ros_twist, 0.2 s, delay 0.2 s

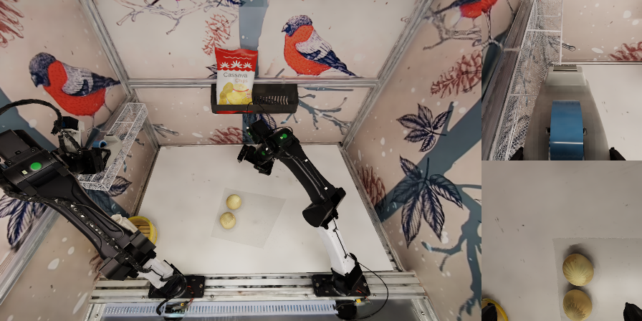R 399 26 244, 31 33 -89, -27 -87 -41, 90. L 288 498 447, 85 1 -53, 1 -100 -1, 55. Camera -111 71 887, 64 -1 -77, -1 -100 0

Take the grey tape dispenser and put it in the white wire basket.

right_twist: {linear: {x: 0.000, y: 0.000, z: 0.000}, angular: {x: 0.00, y: 0.00, z: 0.00}}
right_gripper: {position: 0.090}
left_twist: {linear: {x: -0.016, y: 0.057, z: -0.096}, angular: {x: -0.03, y: 0.06, z: 0.01}}
left_gripper: {position: 0.035}
